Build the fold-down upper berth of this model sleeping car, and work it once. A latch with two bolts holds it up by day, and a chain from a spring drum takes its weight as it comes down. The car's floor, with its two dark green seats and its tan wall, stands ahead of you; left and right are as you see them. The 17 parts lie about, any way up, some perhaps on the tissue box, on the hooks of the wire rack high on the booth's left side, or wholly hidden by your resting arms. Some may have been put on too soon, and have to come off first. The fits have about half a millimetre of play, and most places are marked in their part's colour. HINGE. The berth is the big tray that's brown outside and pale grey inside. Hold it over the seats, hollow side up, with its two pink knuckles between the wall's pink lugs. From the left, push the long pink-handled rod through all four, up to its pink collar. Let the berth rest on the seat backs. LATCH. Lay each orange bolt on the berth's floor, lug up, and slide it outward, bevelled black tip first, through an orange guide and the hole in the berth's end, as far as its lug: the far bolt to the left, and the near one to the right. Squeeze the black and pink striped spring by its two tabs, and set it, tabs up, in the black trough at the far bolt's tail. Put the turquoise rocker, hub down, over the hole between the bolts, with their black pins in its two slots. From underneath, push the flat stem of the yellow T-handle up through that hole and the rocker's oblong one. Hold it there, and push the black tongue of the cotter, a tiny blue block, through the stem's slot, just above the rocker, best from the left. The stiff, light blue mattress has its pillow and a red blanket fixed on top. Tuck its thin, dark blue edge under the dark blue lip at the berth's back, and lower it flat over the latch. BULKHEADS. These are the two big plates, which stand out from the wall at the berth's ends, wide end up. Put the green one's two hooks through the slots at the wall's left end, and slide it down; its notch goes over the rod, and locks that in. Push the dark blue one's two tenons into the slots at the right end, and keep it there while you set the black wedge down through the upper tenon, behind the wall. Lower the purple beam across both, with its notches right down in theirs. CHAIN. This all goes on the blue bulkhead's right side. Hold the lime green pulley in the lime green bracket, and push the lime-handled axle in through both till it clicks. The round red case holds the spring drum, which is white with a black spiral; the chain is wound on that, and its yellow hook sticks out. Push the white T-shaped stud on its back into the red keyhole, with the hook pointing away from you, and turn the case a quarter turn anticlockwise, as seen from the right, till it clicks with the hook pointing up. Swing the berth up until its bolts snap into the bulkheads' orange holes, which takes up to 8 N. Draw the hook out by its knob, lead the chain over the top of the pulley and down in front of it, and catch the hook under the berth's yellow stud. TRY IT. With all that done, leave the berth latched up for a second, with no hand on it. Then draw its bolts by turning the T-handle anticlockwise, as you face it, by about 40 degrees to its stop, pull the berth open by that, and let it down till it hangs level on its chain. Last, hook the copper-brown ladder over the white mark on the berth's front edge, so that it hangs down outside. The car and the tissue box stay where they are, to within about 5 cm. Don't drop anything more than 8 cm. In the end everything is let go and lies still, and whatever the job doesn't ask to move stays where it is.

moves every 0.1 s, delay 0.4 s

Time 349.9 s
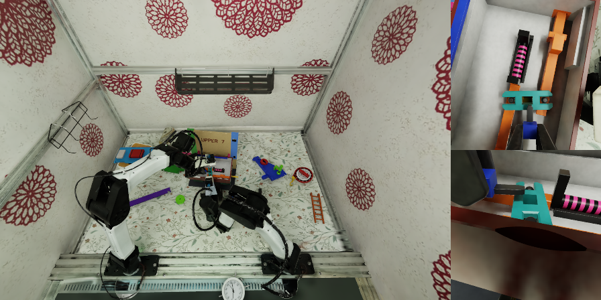C550 R483708378492514599599492509013 L475688379553583518509515402011

R501485498502501503490
R501485498502501503490
R501485498502501503490
R501485498502501503490
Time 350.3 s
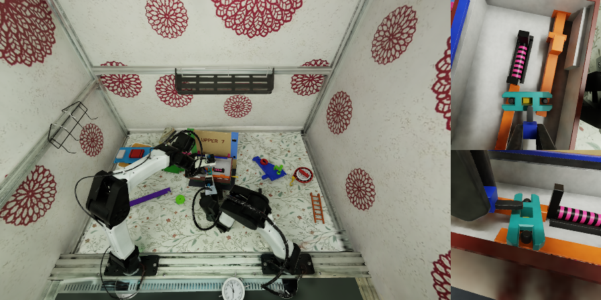C550 R483706378492513599599492509013 L475688379553583518509515402011

R501488498502501502490
R501493499
R501496500
R501496500
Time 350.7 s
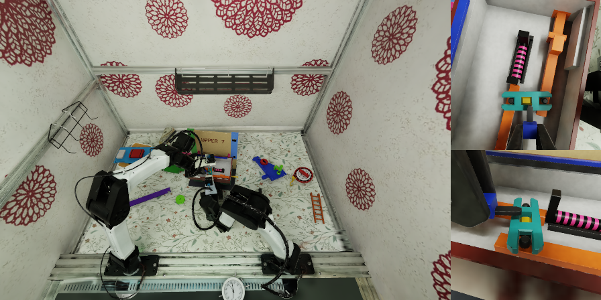C550 R483704378492512599599493509013 L475688379553583518509515402011

R501496500
R501496500
R501497501
R501497501
R500498501
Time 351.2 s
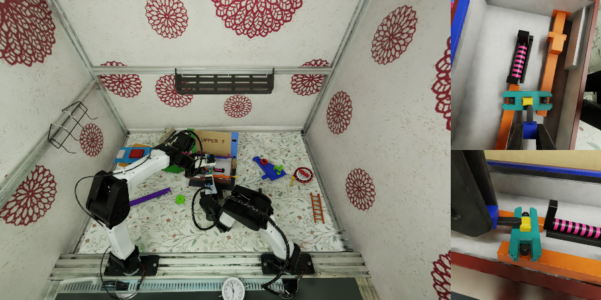C550 R483703378492512599599494509013 L475688379553583518509515402011

hold
hold
hold
hold
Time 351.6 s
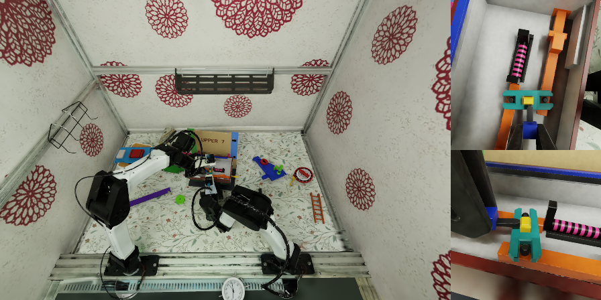C550 R483702378493511599599493508013 L475688379553583518509515402011

hold
hold
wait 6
L500500501
L500500502
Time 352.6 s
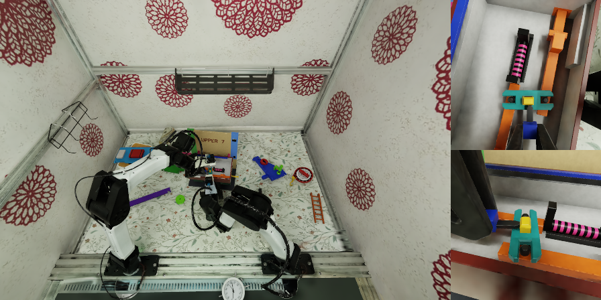C550 R483702378493511599600494508013 L475688379553583518509515402011

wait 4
L500501502498499500490
L500502503496499500490
L503502503497499500490
L506503503497499500490
L507506502497499500490
L508506502497499500490
L508506502497499500490
L510506501497499501490
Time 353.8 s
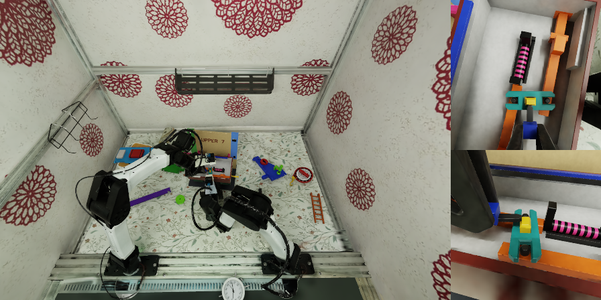C550 R483702378493511599600494508013 L475687380553583518509515402011

L511507500497499501490
L511506500497499501490
L509506501497499501490
L509506502
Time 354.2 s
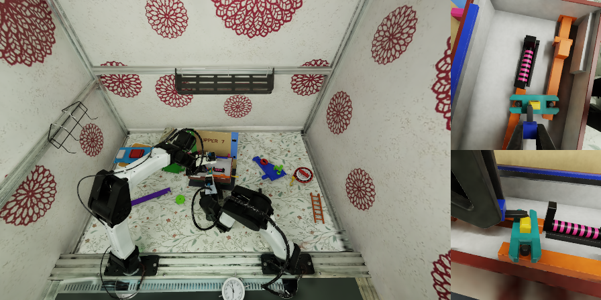C550 R483702378493511599600494508013 L477687381553583518510515402011

L506507502
L504507501
L502507501
L502507501
